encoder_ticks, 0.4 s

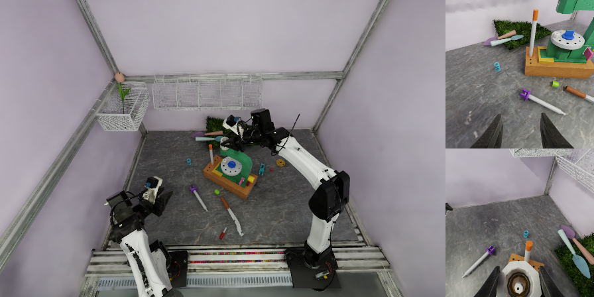R joints 31 108 106 -31 -41 -25, 406 41 301, 23 87 -43, 97 -26 1, 38. L joints 31 36 33 -44 56 41, 222 287 200, 78 -46 -42, -50 -87 1, 38. Camera -113 59 888, 63 -1 -78, -2 -100 0
2396,3282,3250,1694,1585,1763,38,2403,2455,2423,1551,2686,2515,38

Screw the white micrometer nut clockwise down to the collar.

2402,3272,3232,1721,1619,1791,32,2403,2455,2423,1551,2686,2515,39
